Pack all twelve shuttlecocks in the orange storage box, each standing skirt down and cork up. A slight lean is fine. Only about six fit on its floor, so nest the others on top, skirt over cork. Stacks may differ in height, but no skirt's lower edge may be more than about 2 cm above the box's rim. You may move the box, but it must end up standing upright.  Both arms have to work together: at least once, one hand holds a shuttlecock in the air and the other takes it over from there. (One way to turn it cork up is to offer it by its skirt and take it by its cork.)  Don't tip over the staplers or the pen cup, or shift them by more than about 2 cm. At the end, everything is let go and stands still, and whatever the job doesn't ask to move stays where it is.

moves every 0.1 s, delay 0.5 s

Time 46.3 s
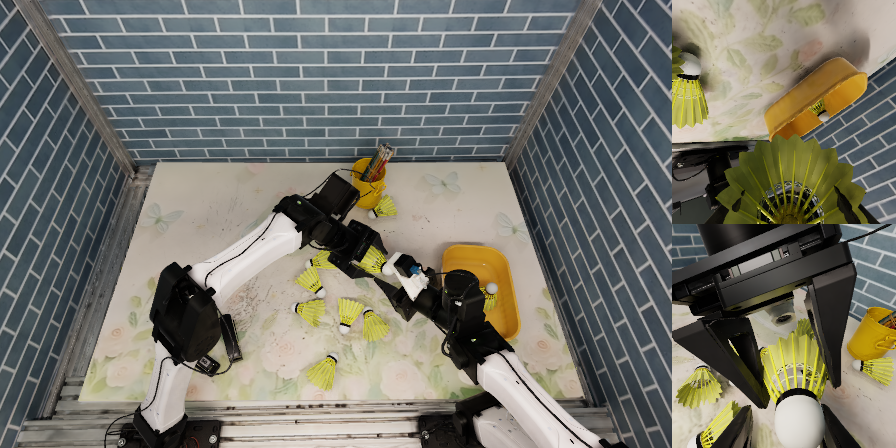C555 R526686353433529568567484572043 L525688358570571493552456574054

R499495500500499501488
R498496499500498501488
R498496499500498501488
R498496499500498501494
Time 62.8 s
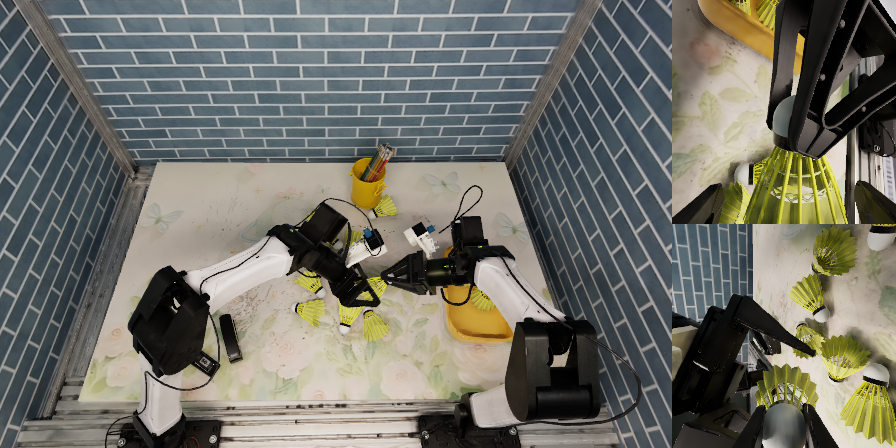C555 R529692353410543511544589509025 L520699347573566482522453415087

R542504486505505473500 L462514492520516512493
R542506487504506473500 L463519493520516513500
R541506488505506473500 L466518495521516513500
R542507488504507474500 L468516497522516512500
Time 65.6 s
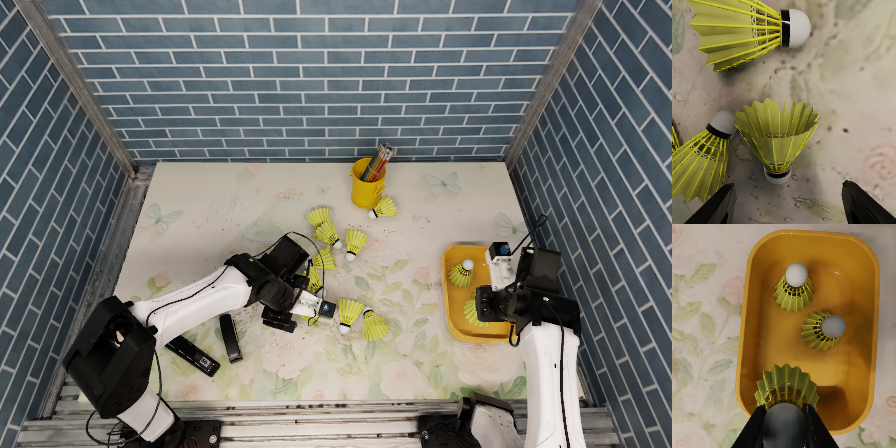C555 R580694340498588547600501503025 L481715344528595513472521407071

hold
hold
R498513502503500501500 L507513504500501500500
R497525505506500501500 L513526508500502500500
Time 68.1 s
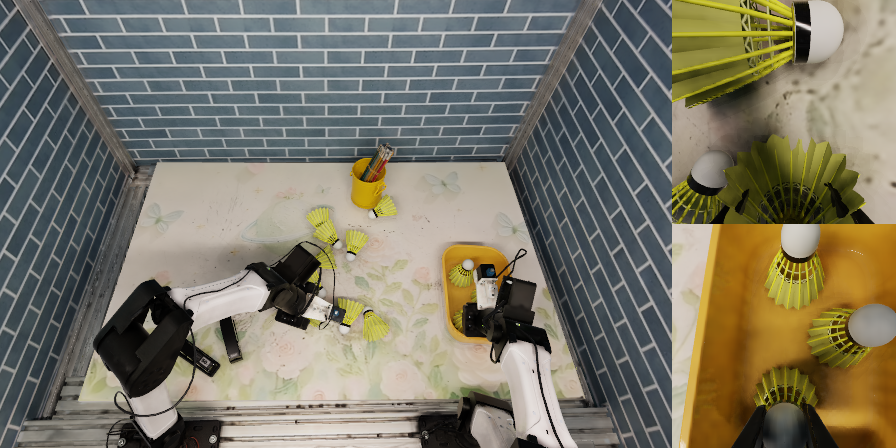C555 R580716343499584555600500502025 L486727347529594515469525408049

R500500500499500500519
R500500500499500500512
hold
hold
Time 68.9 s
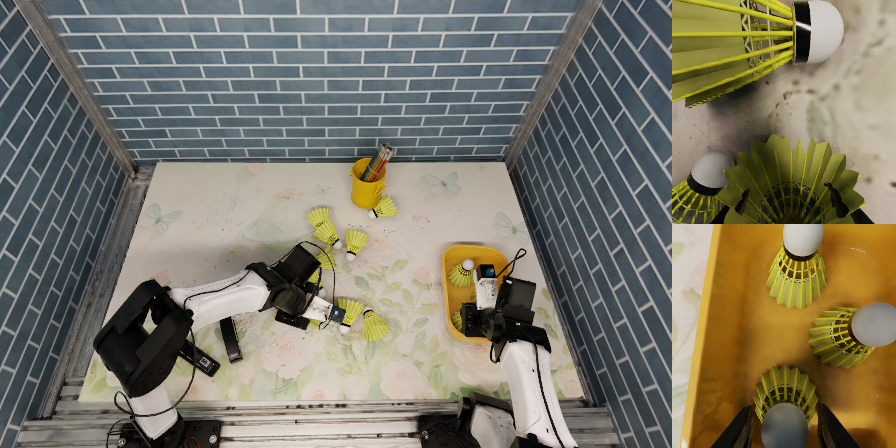C555 R580716343498584554600501502042 L486727347529594515469525408049

R501498501 L499451498491484500500
R501498501 L496447493488478500500
R501497502 L492447487486476500500
R501498501 L490452479484474501500
R501498501 L491454475483474501500
L499461475483474501500
L506466477483474501500
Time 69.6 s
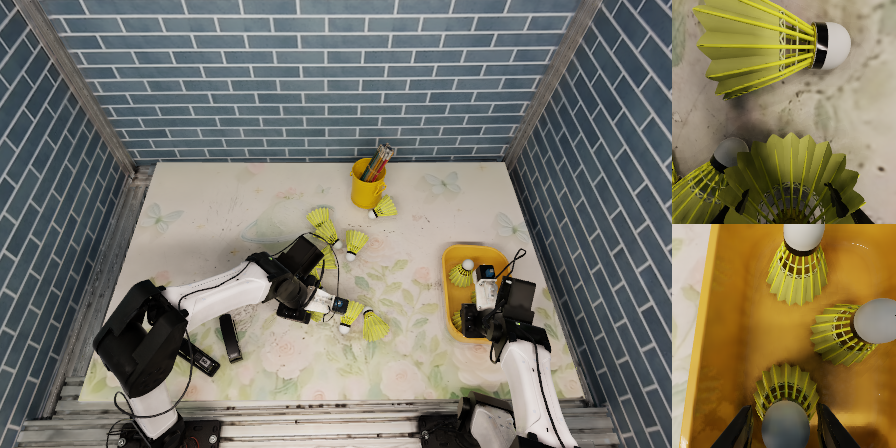C555 R580717342498584554600501502042 L487720348527596513477519405049

L513474481483474501500
L516485484481473502500
L516494486480473502500
L516496487480473503500
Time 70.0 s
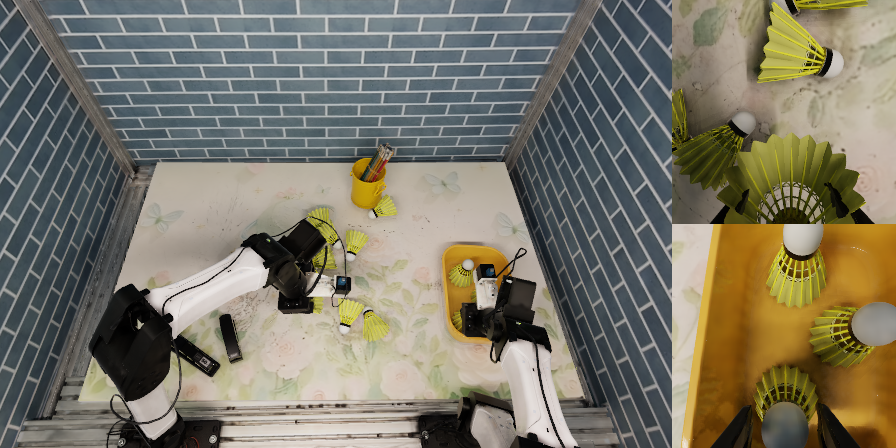C555 R580716343498584554600501502042 L486708346523597507500507400049

L517494489482473502500
L518492491483473501500
L517493491482473501500
L517493492482473502500
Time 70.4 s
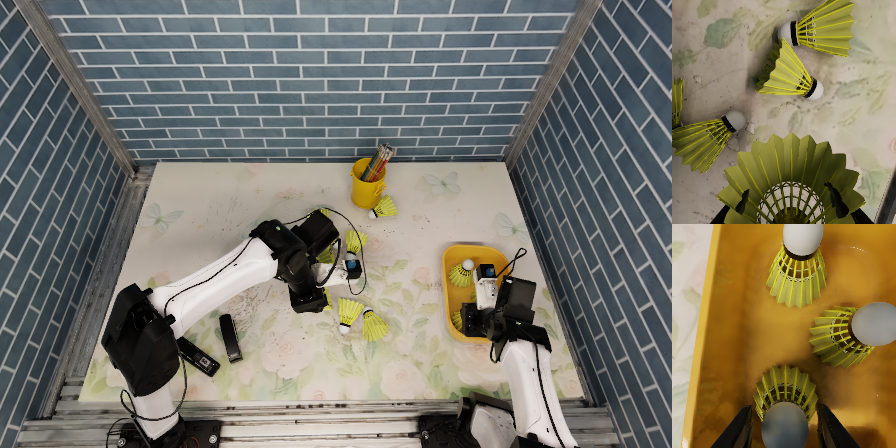C555 R580716343498584554600501502042 L492701343522597500523495403049

L517493493482473502500
L517493492482473502500
L515493492482473502500
L515493492482474502500
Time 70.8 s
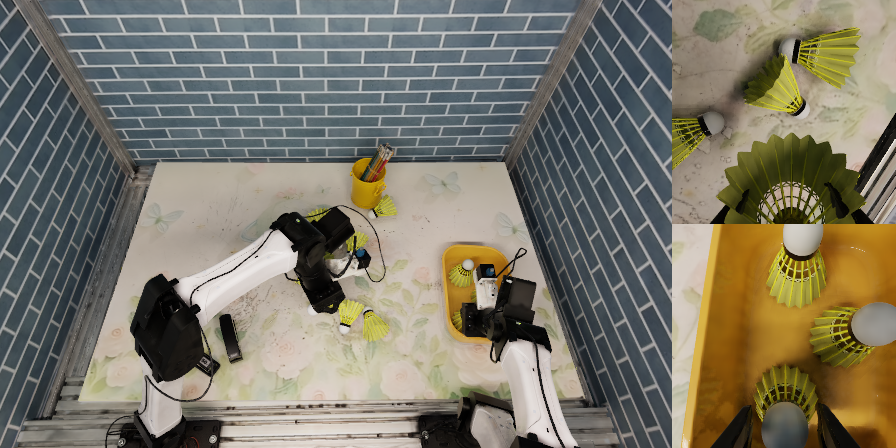C555 R580716343498584554600501502042 L498701342522597491547481413049

L515493493481474502500
L515493494481474502500
R498487500501499500500 L513494495481474502500
R497473500502497500500 L512494495481474502500
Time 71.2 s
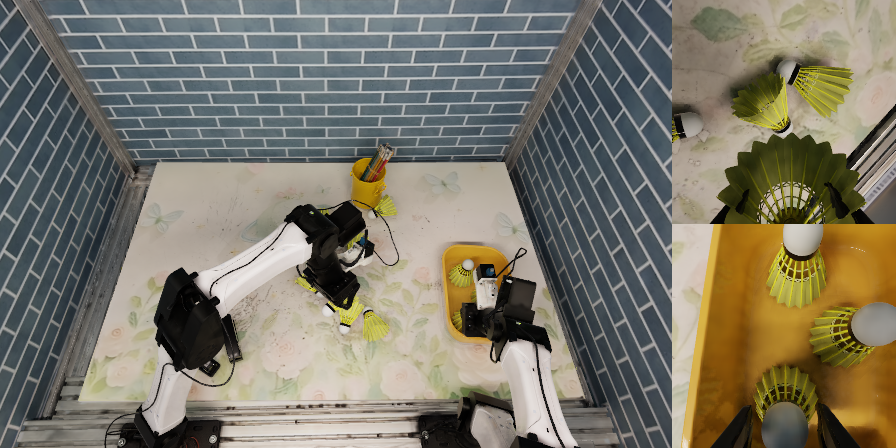C555 R580716343498584554600501502042 L505701343525595483567471431049

R487465498506491500500 L511493496482473502500
R475466494509484501500 L512493497482473502500
R475484491505486502500 L507493498486480502500
R468489490504483503500 L508493500486480502500
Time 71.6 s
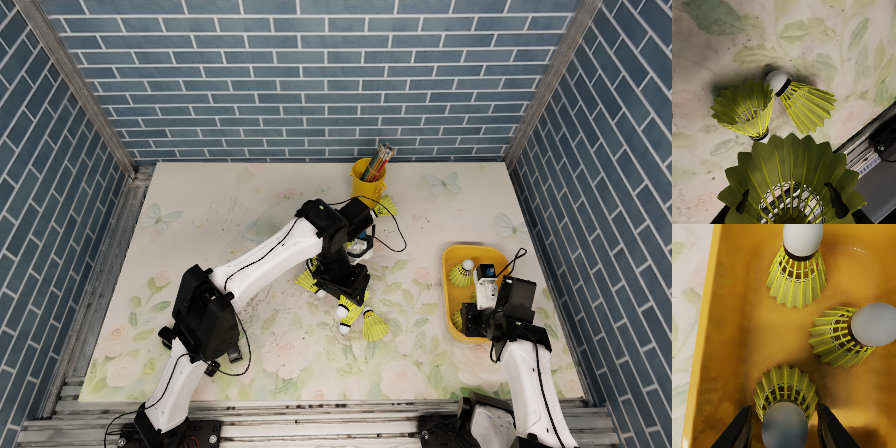C555 R580716343498584554600501502042 L511701343529593476581463454049

R464489491505481502500 L507493501485479502500
R457485491509477502500 L508493502483476502500
R455483491511476502500 L507494502482474502500
R455484491511477502500 L508494503482473502500
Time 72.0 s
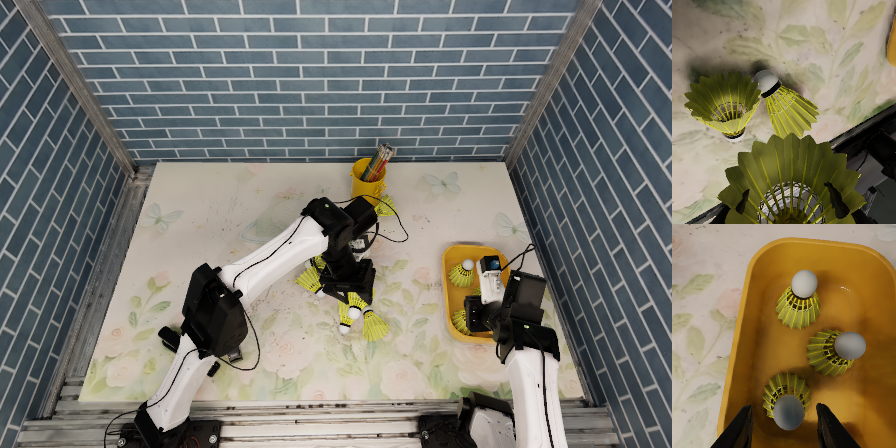C555 R578704343497578562600498508042 L515701342534589470589459480049

R455489490510477502500 L509494504483473501500
R456492490509477502500 L509495504483473501500
R458493490509478502500 L508496504482473501500
R459493492510478502500 L508493504483473501500
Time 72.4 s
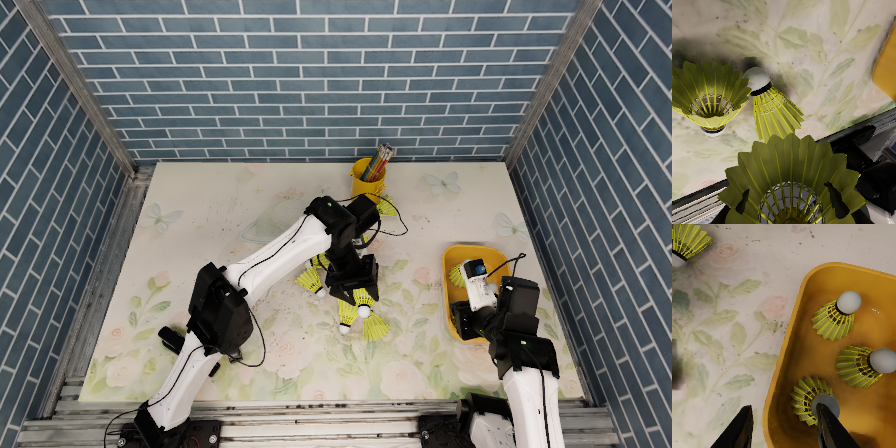C555 R568698341485573567597497525042 L518701343539586467592460502049

R461492495511480502500 L508489505484474500500
R472495498509485502500 L505485504488480499500
R475496501508487501500 L504481504490482498500
R478498503508489501500 L503478504492484497500
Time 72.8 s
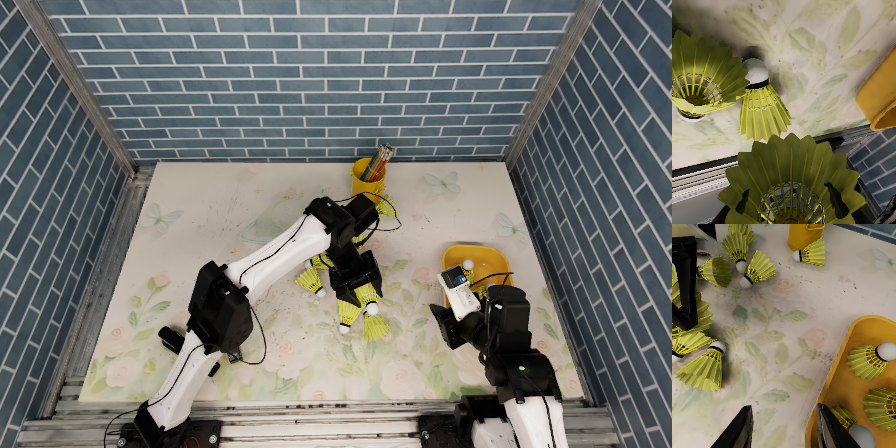C555 R554691337468563571588492547042 L521702343545582465589465531049

R477499503508488501500 L502477503493485497500
R480501504507490500500 L502476503494487497500
R486501505505493500500 L501476503496490496500
R488503506504494500500 L500478502497491497500
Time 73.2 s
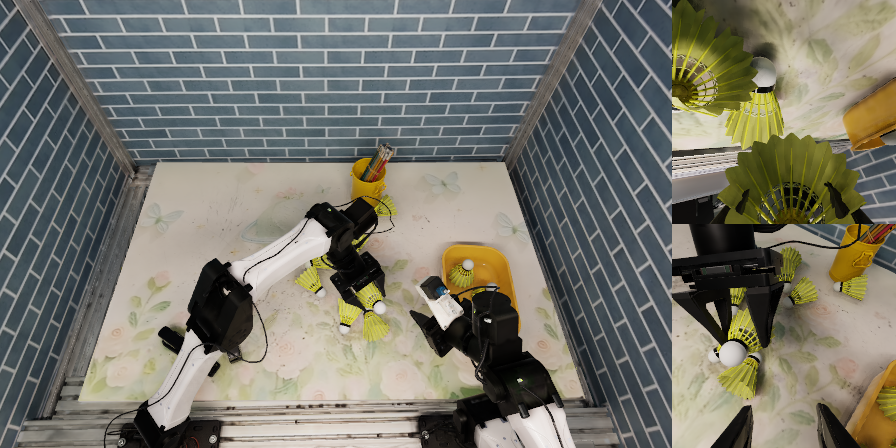C555 R543688334453556568577488563042 L523705344550579463580474554049

R490506507504494500500 L499479501497492497500
R489507507504493500500 L499478502497492497500
R487508506504492501500 L500478502497492497500
R486507507504492501500 L499478502496492497500
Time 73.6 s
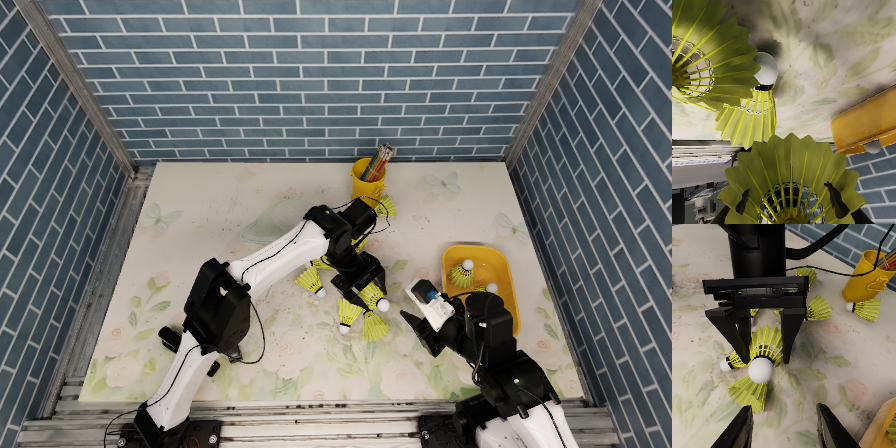C555 R538686334446551567570484569042 L524705345553577465573479565049

R488506505504493501500 L499478501497493497500
R490504503504494501500 L498478500498495496500
R492504501503495501500 L497478500499497496500
R493504500502496501500 L497478500500498496500
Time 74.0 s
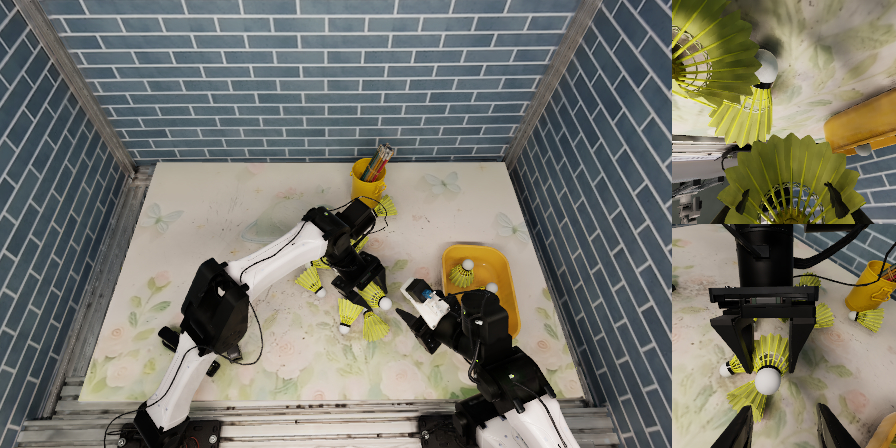C555 R536686336444550566568482571042 L525705345555576466569481570049

R494505500501496501500 L497478501500498496500
R494506500501497501500 L497478501500498497500
R495505500 L497480501500499497500
R497503500 L498488500
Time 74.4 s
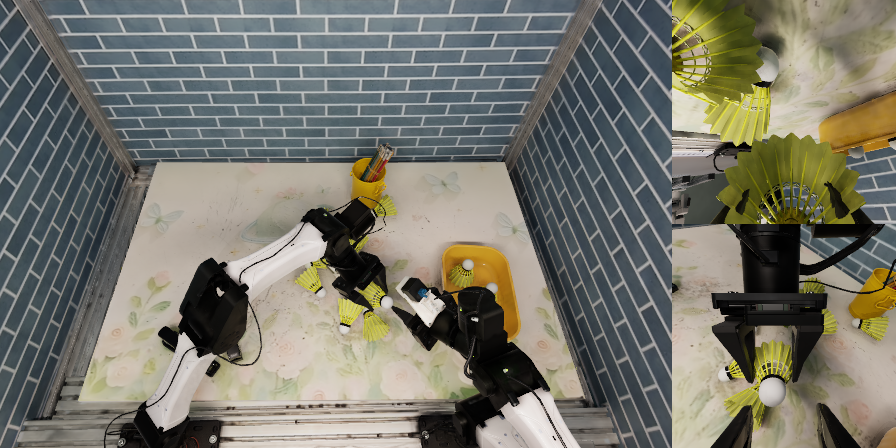C555 R534687337442548565565480573042 L525706345557575467565484574049

L499495499
hold
hold
hold
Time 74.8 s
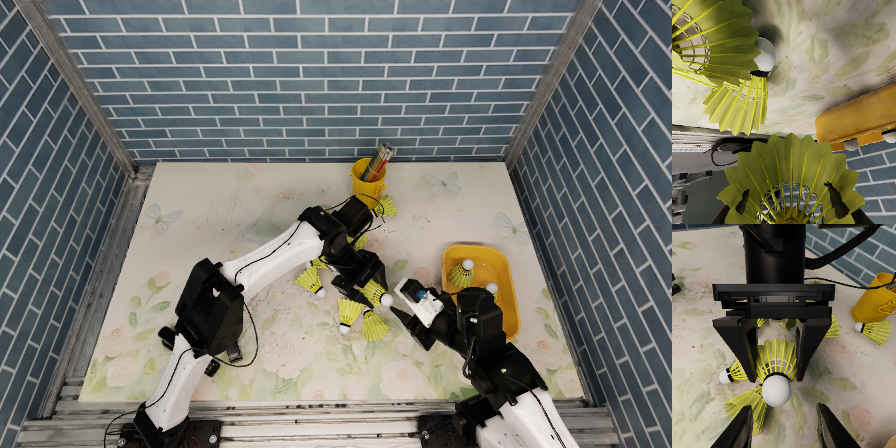C555 R533688337440547565564480574042 L525702345559574468564482575049

hold
L501502500
L501503500
L501503500
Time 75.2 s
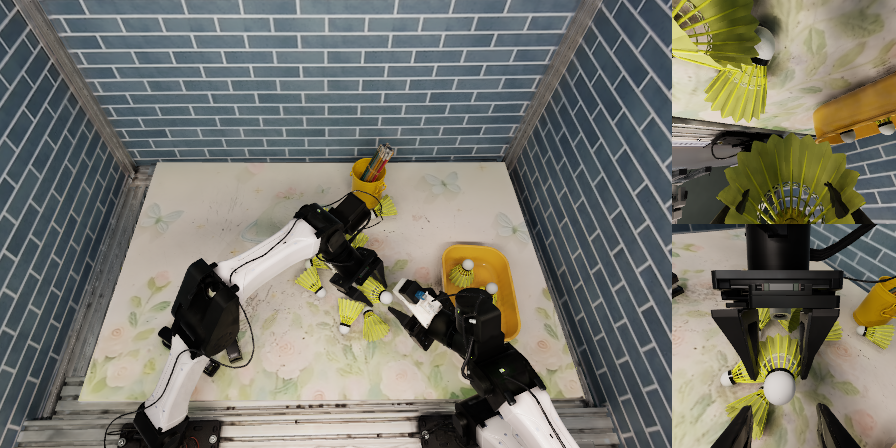C555 R532687337439546564563479575042 L524700345560573468563482575049

L501503500
L501503500
L501503500
R494507505 L501503500
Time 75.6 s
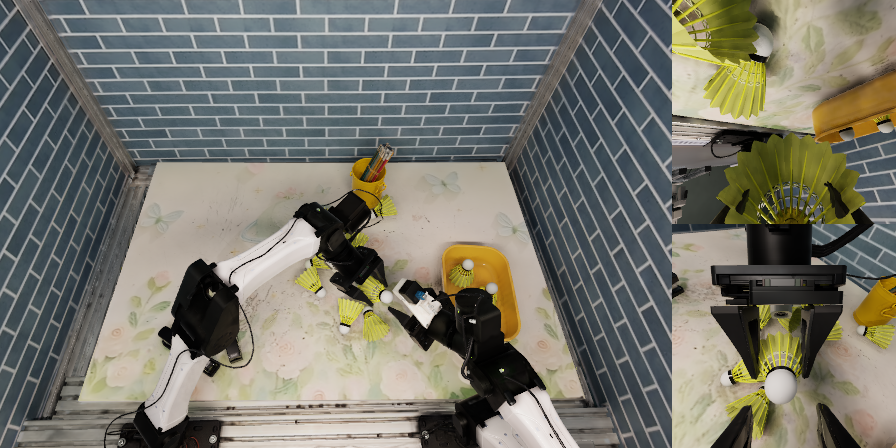C555 R532688337439546564563479575042 L525699345560573468563481575049

R487514511498500499500 L500503500
R485514515 L501503500
R487508518 L500503500
R493497517505503502500 L501503500
R495493513505503503500 L500503501
R498489510506503503500 L500503500
R499491507504503502500 L500503501
R500494505503502502500 L500503500
